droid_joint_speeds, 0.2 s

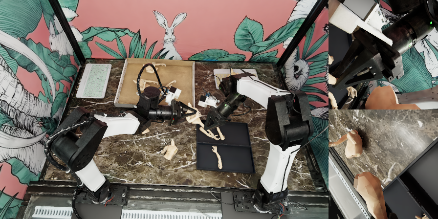R joints 17 115 84 -78 -41 -23, 266 -109 98, -42 57 -71, 34 -62 -70, 10. L joints -33 96 44 34 48 -71, 279 -37 180, 10 -98 -18, -6 -19 98, 30. Camera -119 46 831, 54 3 -84, 5 -100 -1

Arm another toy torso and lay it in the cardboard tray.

[-0.01, -0.01, -0.01, 0.01, 0.00, 0.00, 1.00, 0.01, 0.04, -0.02, -0.21, -0.05, 0.03, 1.00]
